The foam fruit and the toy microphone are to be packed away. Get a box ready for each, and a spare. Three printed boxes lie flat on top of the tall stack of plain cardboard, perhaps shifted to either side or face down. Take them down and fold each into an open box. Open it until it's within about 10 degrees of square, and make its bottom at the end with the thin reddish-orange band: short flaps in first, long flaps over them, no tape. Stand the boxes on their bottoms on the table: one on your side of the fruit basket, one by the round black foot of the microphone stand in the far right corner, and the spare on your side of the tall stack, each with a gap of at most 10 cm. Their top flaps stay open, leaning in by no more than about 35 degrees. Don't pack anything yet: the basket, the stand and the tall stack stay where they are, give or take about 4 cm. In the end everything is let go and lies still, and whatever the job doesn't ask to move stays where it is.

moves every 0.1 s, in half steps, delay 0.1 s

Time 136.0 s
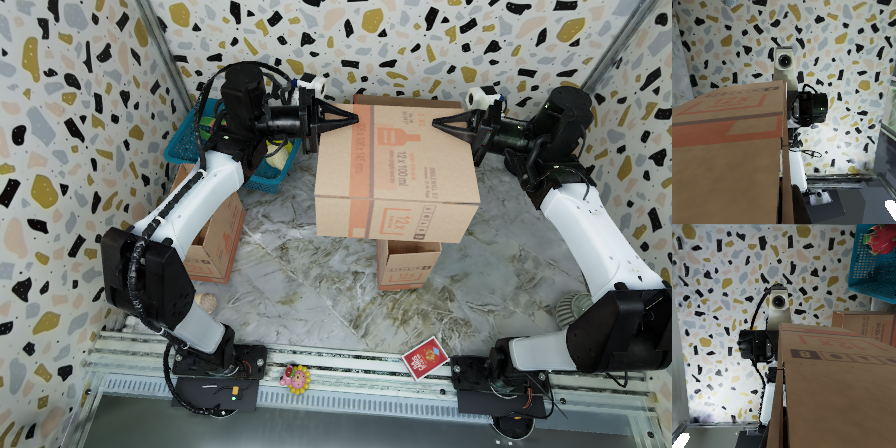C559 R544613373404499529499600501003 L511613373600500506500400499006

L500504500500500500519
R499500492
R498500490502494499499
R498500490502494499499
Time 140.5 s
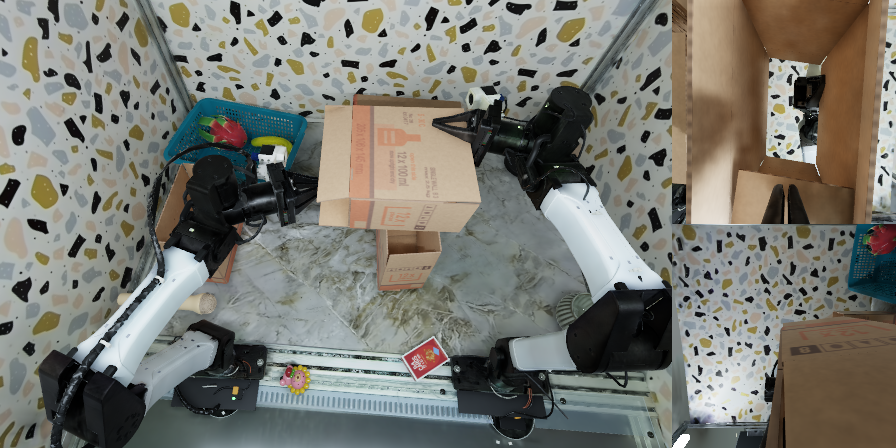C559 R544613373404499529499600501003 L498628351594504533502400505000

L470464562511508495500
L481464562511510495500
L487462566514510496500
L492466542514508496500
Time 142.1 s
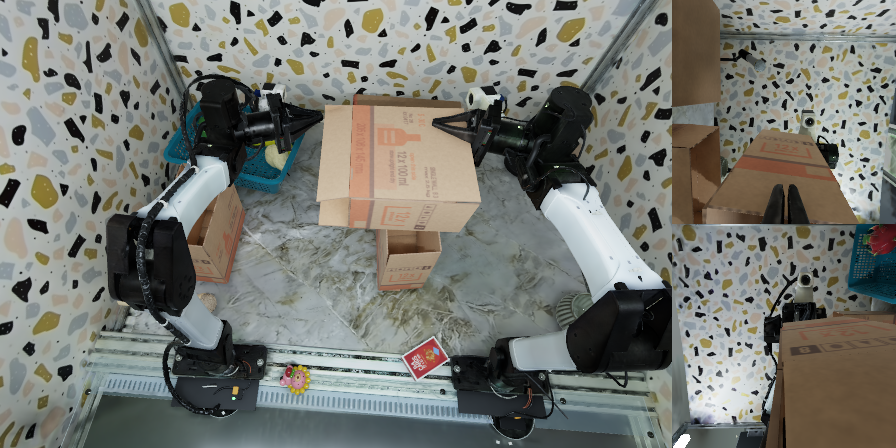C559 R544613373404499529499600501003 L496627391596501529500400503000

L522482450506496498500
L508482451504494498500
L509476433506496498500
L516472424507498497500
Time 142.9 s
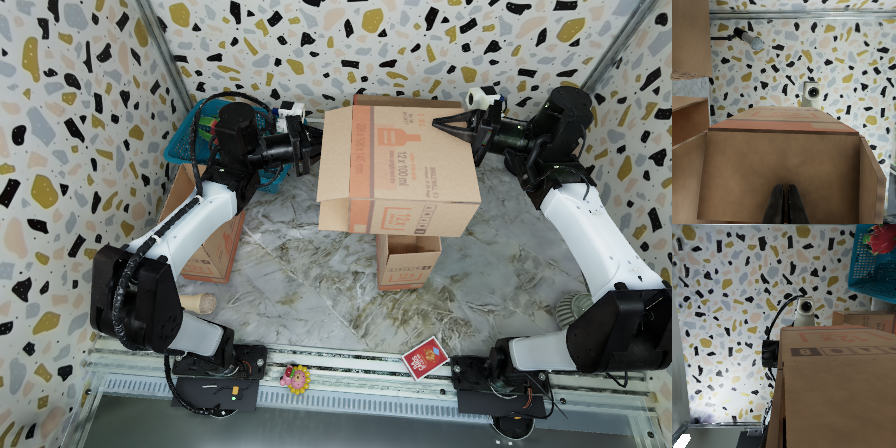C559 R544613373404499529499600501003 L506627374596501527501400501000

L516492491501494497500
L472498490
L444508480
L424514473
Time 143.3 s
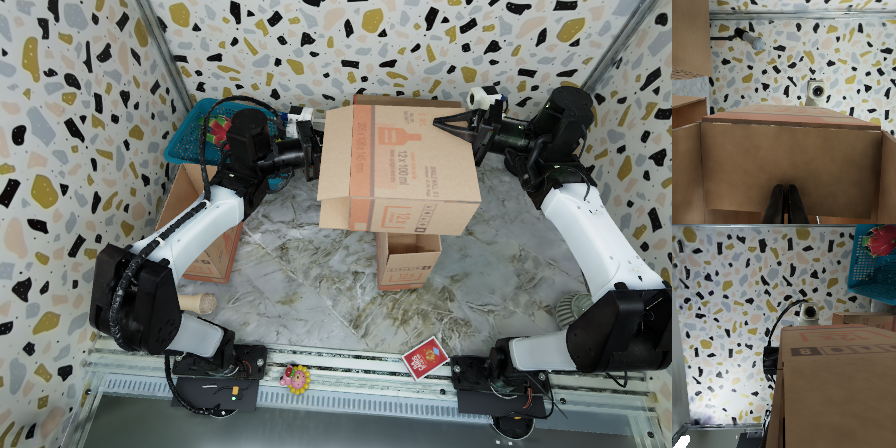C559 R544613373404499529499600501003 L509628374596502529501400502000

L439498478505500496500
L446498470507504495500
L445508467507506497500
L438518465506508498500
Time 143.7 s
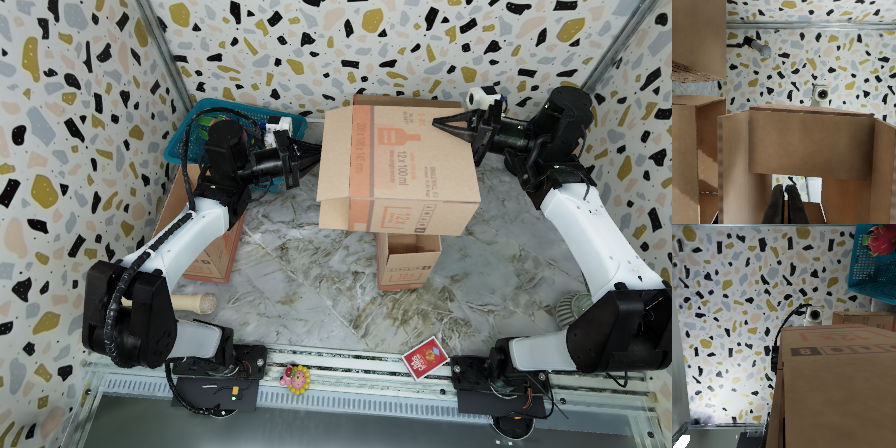C559 R544613373404499529499600501003 L498633372595502532501400503000

L455536471506506498500
L483552470507508497500
L503568471508508499500
L534546477510506498500
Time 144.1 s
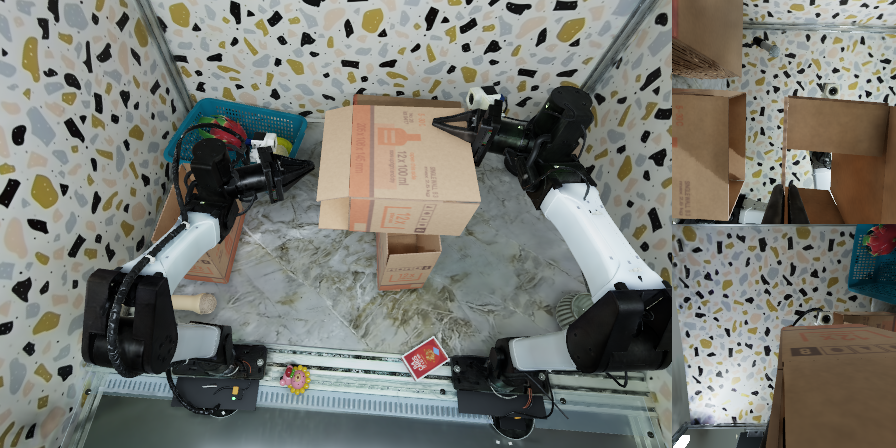C559 R544613373404499529499600501003 L490642370595502533501400505000

L563522485510504498500
L557500491512502497500
L535460501510498498500
L516430508506494498500
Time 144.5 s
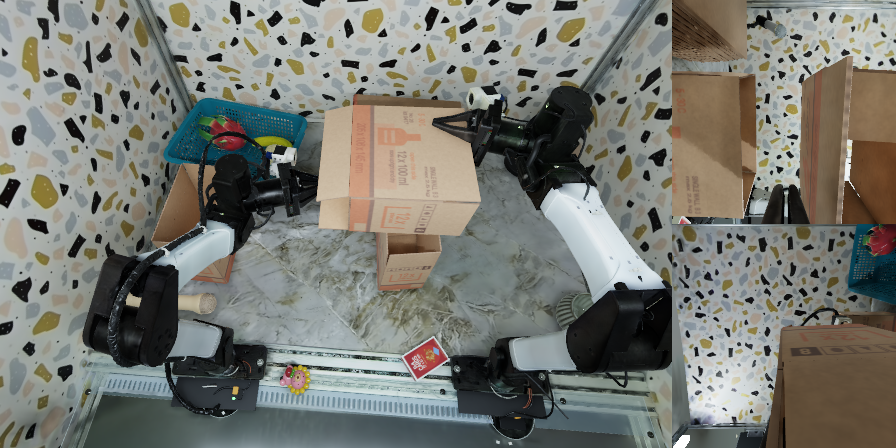C559 R544613373404499529499600501003 L499648365596501526501400502000

L525400509504494498500
L538376502504496498500
L495382493
L443396493
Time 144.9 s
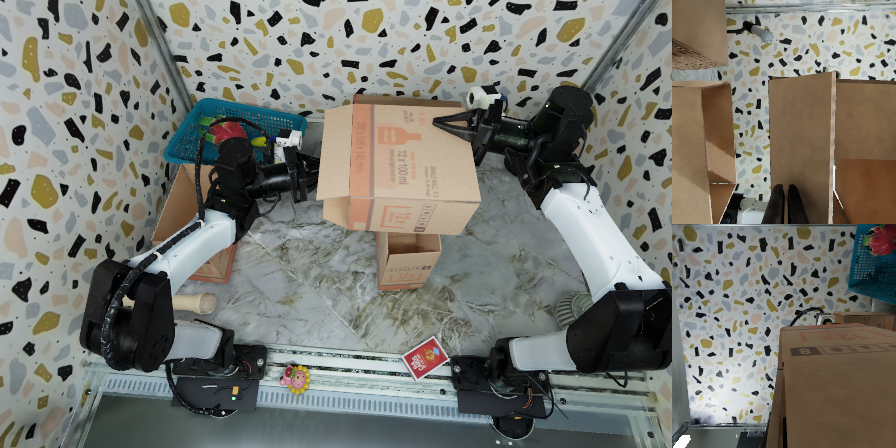C559 R544612373404499529499600501003 L504635367596500527500400499000

L414404492496494500500
L417404487494498500500
L461390473494506500500
L488380466494510500500
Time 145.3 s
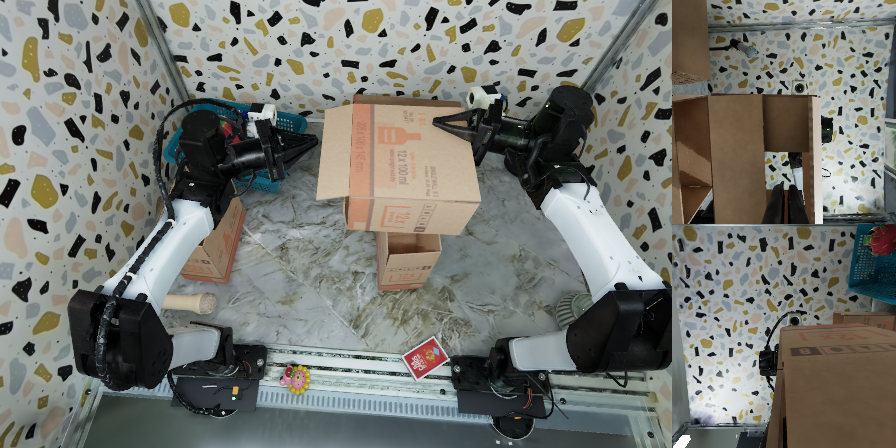C559 R544612373404499529499600501003 L492619369594499533500400498000

L532414467494508500500
L563458474491506499500
L557502485486504502500
L535540501486496502500
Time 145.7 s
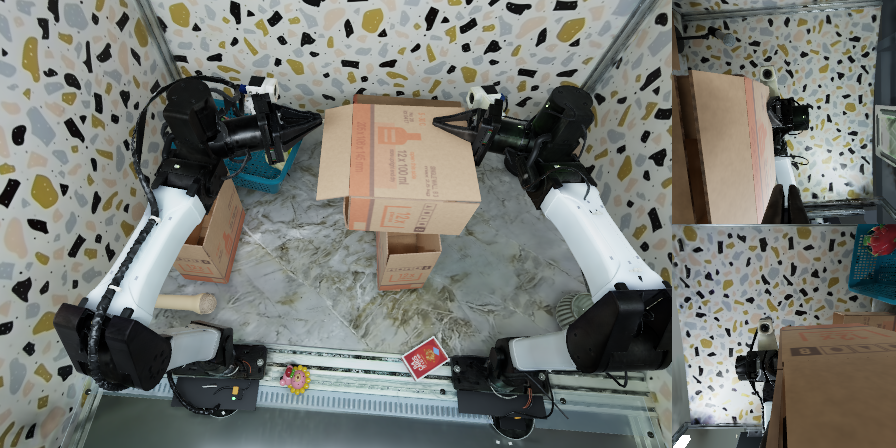C559 R544612373404499529499600501003 L497605364596498527499400496000

L511560511491492499500
L506556508496492500500
L515556500
L524540494505496496500
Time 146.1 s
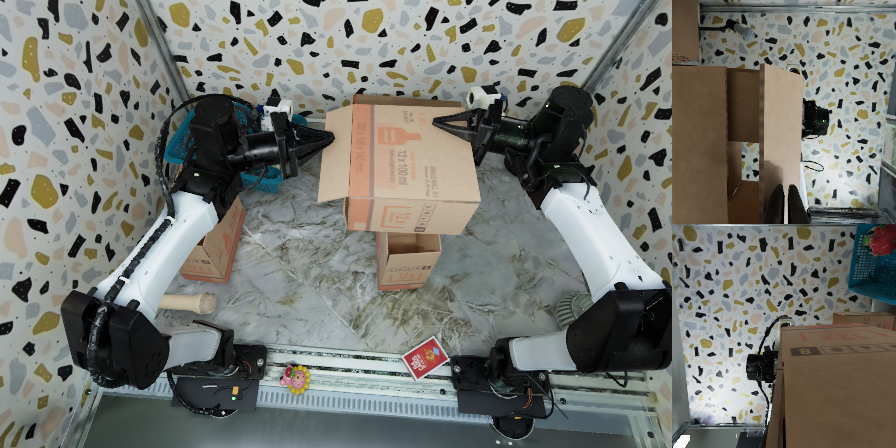C559 R544612373404499529499600501003 L501617365596502528502400503000

L527538491507498495500
L495514493507496495500
L469488498508496494500
L457476496508496494500
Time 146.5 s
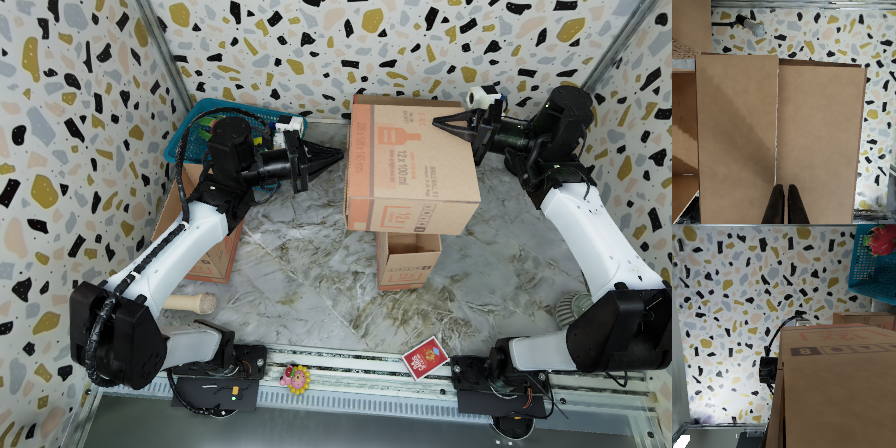C559 R544613373404499529499600501003 L504625364596503528502400504000

L457474490507498495500
L466478482505504496500
L474484480503506497500
L478488483
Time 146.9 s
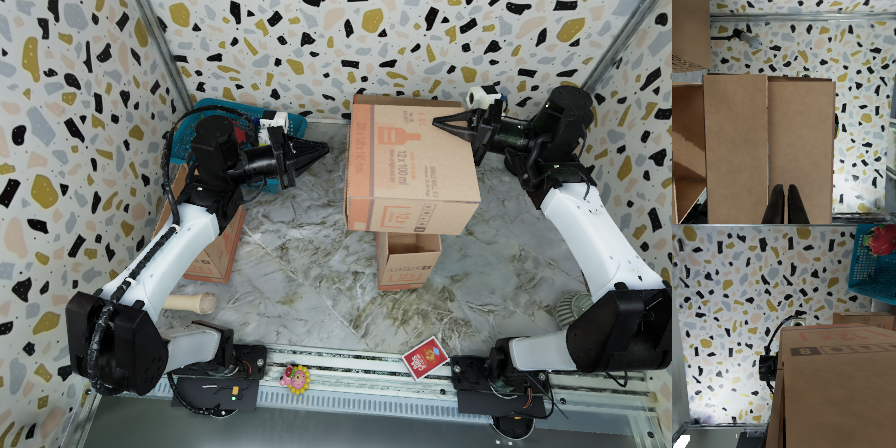C559 R544613373404499529499600501003 L497623366595501532501400501000

L480490482
L480490482
L479490481
L484492483
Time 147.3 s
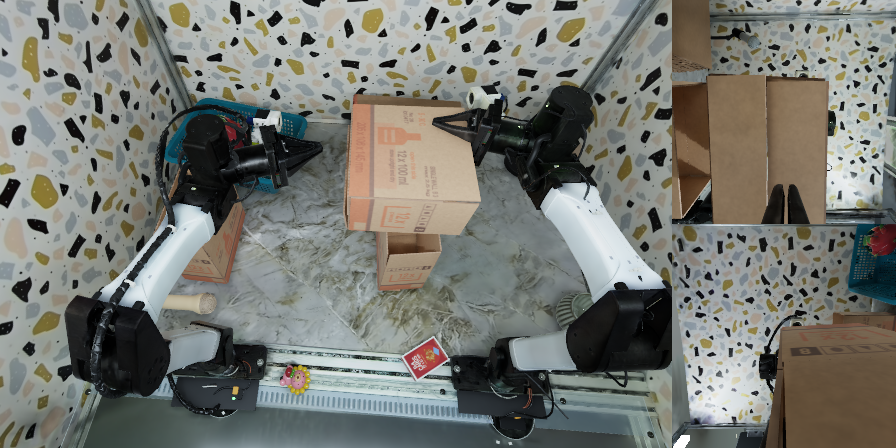C559 R544613373404499529499600501003 L495623366595501531500400501000

L490492482
L494494485
L496494486
L495494487
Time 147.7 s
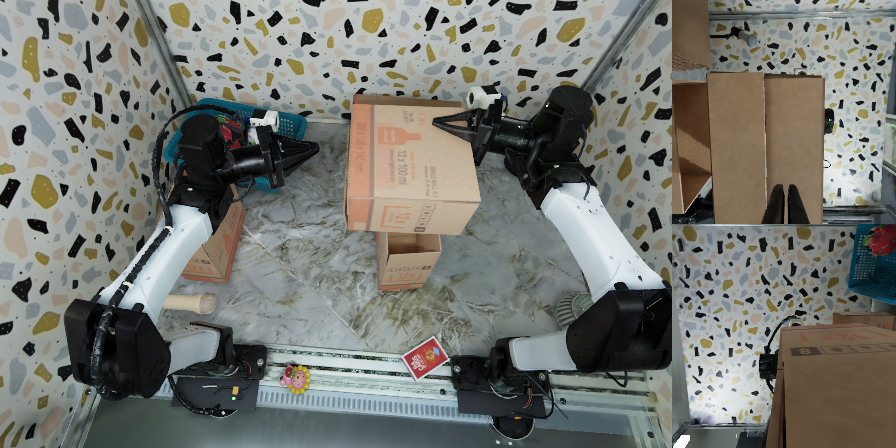C559 R544613373404499529499600501003 L493622365595500530500400500000

L495494487
L495496489
L500498494
hold
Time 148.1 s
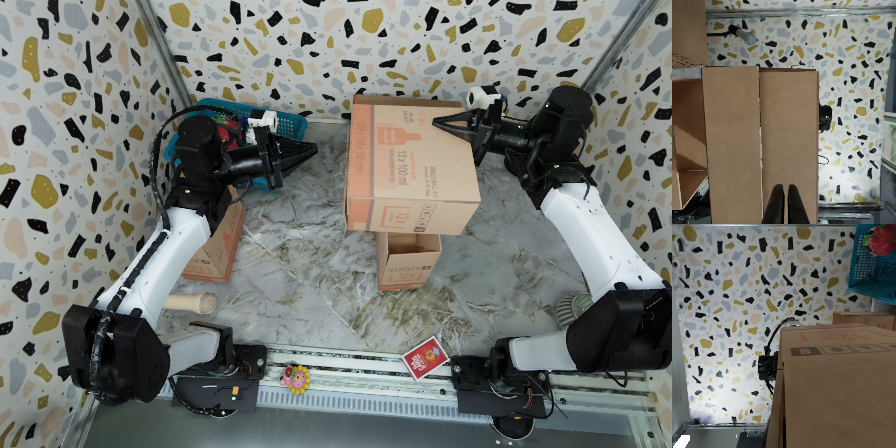C559 R544613373404499529499600501003 L493621364596499530500400500000

hold
hold
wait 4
R530494498500508494499 L498504505506496508500
R559486497500516489499 L495504509513494516500
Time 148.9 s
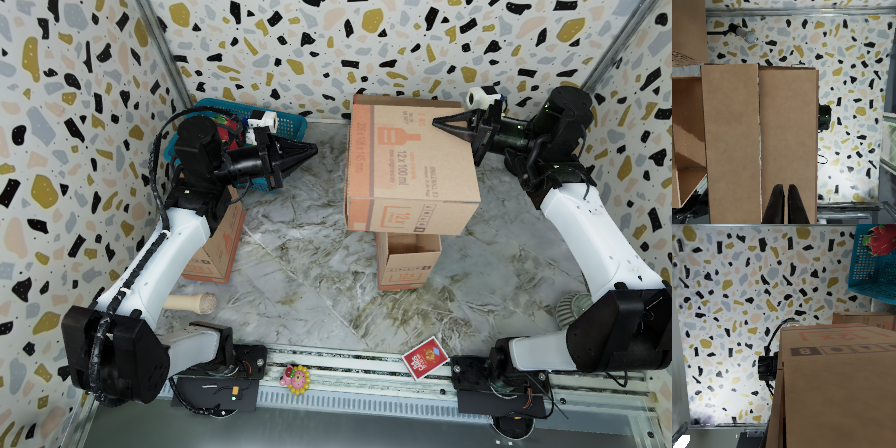C559 R544613373404499529500600501003 L493622363596500529500400501000

R583476496500522485499 L495502513520492522500
R569462489507518486499 L494490511522492517500
R564458477509516485499 L494488516526492520500
R567468474505516485499 L494492516526490522500
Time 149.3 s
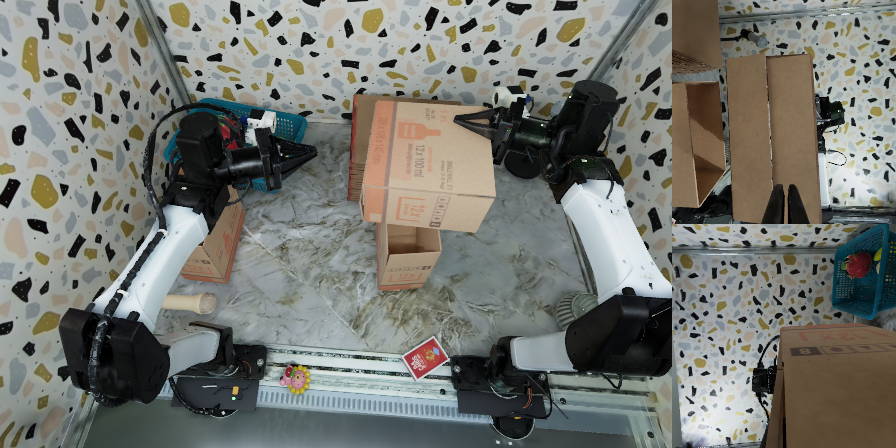C559 R555613375408506539506600498003 L492624364595506531507400497000

R584472478501522482499 L492488518530490524500
R565474479503516486499 L494488516526492520500
R562482476500516485499 L494492518524492520500
R570492480498518484499 L493496520524492522500
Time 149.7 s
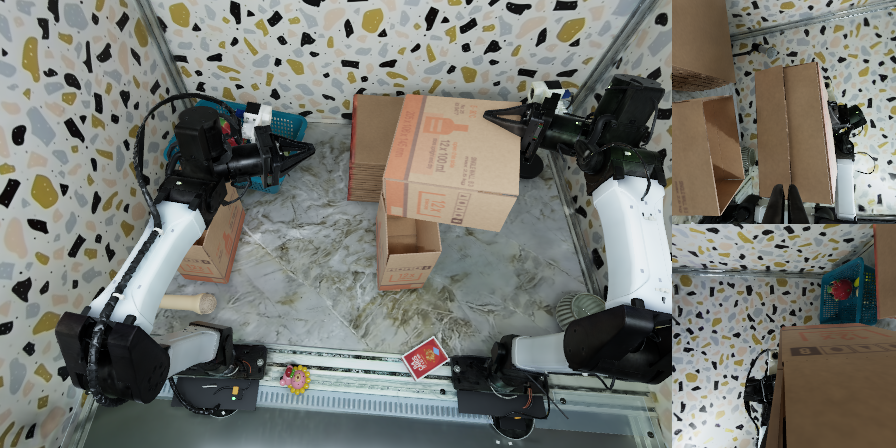C559 R566609374413511549512599499003 L491623365593511535516402488000

R586492482497524482499 L494494522528490525500
R594500487494526481499 L492492523533490527500
R590514488490526480499 L492490523534490529500
R582520488488524481499 L494490522534490529500
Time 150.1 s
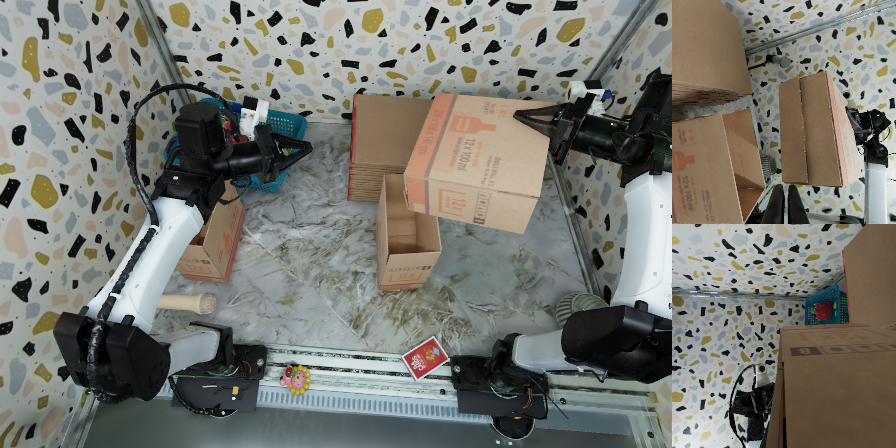C559 R578607372421518559521598497003 L490624367590517540527406481000

R580528488486522478499 L494492522532490530500
R580532488486522476499 L492492523535490531500
R572532490486520478499 L491490521532490530500
R570542490484518476499 L492488523534490529500
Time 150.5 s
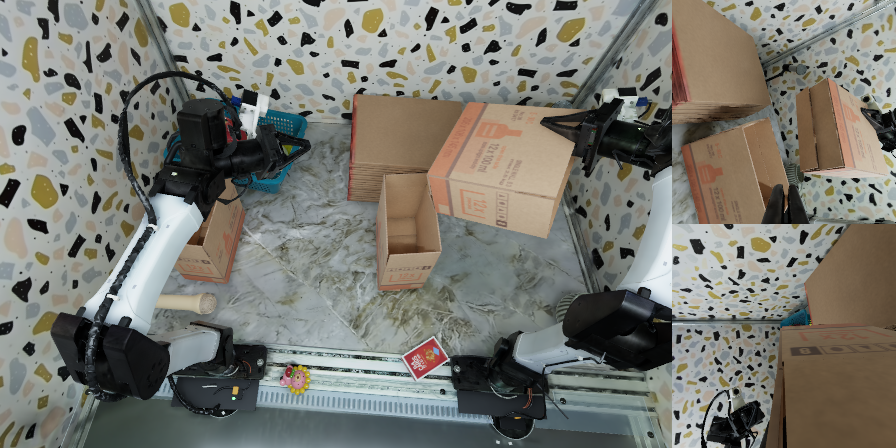C559 R592611372433530568530594488003 L489625369585524546540413471000

R569550493482516473499 L492488523535490531500
R563544495485514474499 L492486523534490529500
R558554498482510473499 L490484524534490529500
R554560499481508471499 L489482526536490530500
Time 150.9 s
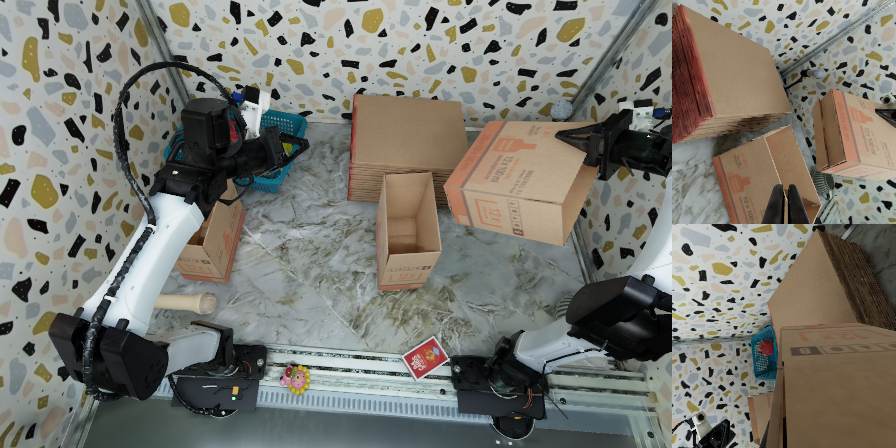C559 R604620372446546570542587475003 L488627372579530553554424463000

R548554502482506473499 L490480524533490527500
R545560505481504469499 L490478524536490530500
R544568508478500468499 L490476524537490532500
R535558507480498472499 L490474524536490528500
